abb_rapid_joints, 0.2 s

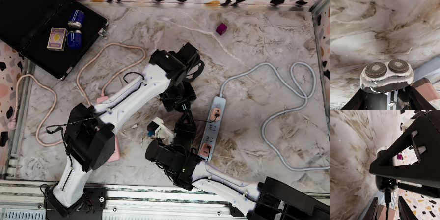R joints 66 106 47 -1 63 -31, 277 -55 75, 91 -16 -38, 37 -10 92, 28. L joints -41 136 118 -70 20 -65, 319 -39 64, -20 -29 -94, 44 -88 18, 56. Camera 132 8 769, 23 2 -97, 4 -100 -1
T_ROB_R: MoveAbsJ [66.0,105.6,46.9,-1.2,63.3,-31.4], vmax, fine, tool0;
T_ROB_R: g_MoveTo 28.1;
T_ROB_L: MoveAbsJ [-41.0,136.1,117.7,-70.2,20.0,-65.5], vmax, fine, tool0;
T_ROB_L: g_MoveTo 55.8;

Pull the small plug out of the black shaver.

T_ROB_R: MoveAbsJ [66.1,105.7,46.7,-0.2,63.2,-31.6], vmax, fine, tool0;
T_ROB_L: g_MoveTo 39.5;
